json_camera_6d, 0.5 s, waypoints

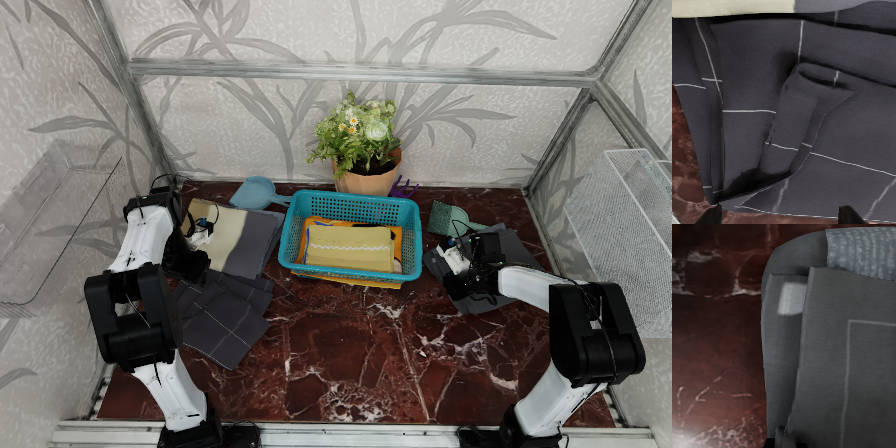R 295 155 997, -23 20 95, 89 -34 29, 9. L -340 128 885, -2 63 77, 95 26 -18, 56. Camera 891, 2 -62 -78
{"right": {"position": [0.295, 0.155, 0.997], "rotation": [-0.383, -0.918, 0.102, 0.894, -0.341, 0.290], "gripper": 0.009}, "left": {"position": [-0.340, 0.128, 0.885], "rotation": [0.315, -0.731, 0.606, 0.949, 0.256, -0.184], "gripper": 0.056}}

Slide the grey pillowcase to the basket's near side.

{"right": {"position": [0.307, 0.136, 0.957], "rotation": [-0.381, -0.907, 0.177, 0.902, -0.324, 0.286], "gripper": 0.000}, "left": {"position": [-0.339, 0.128, 0.885], "rotation": [0.315, -0.731, 0.606, 0.949, 0.256, -0.184], "gripper": 0.057}}
